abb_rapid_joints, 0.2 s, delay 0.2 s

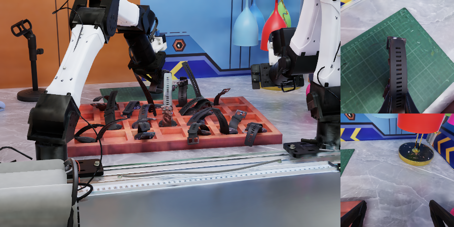R joints 4 89 19 46 11 3, 374 -317 82, 91 -15 -40, -14 -99 4, 96. L joints -29 142 122 -35 10 6, 526 -12 60, 41 -40 -82, -62 -78 7, 19. Camera -1071 299 471, 93 -21 -30, -22 -98 0
T_ROB_R: MoveAbsJ [3.6,89.0,19.2,45.9,10.9,2.7], vmax, fine, tool0;
T_ROB_R: g_MoveTo 96.4;
T_ROB_L: MoveAbsJ [-29.1,142.4,122.1,-35.2,9.9,5.7], vmax, fine, tool0;
T_ROB_L: g_MoveTo 19.2;

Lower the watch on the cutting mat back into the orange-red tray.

T_ROB_L: MoveAbsJ [-30.8,134.5,132.0,-48.9,9.1,4.4], vmax, fine, tool0;
T_ROB_L: g_MoveTo 14.4;
